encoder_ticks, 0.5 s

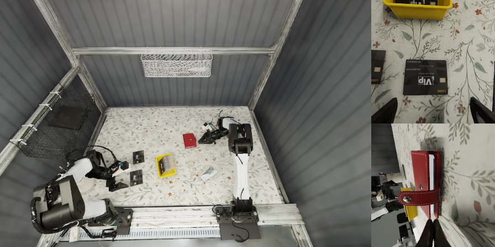R joints -1 142 103 -67 -60 -18, 414 -160 27, -14 87 -47, 6 -47 -88, 0. L joints 20 77 35 -57 38 98, 178 260 62, 10 -62 -78, -97 -23 6, 94. Camera -124 -59 886, 63 -1 -78, -2 -100 -1
2040,3669,3224,1287,1361,1843,0,2271,2920,2449,1402,2480,3160,94

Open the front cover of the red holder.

2040,3669,3224,1287,1361,1842,0,2273,2917,2458,1422,2499,3164,95
